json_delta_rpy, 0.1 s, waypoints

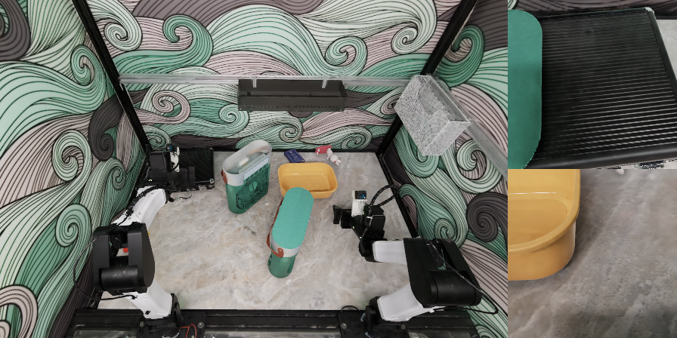R 381 -302 67, 89 3 -45, 2 -100 -1, 93. L 470 338 165, 77 0 -64, 0 -100 0, 93. Camera -120 62 884, 65 0 -76, 0 -100 1

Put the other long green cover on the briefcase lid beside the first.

{"right": {"position": {"x": 0.0, "y": 0.0, "z": 0.1}}, "left": {"position": {"x": -16.0, "y": -19.7, "z": 24.6}, "rotation": {"roll": 0.0, "pitch": -2.0, "yaw": 0.9}}}
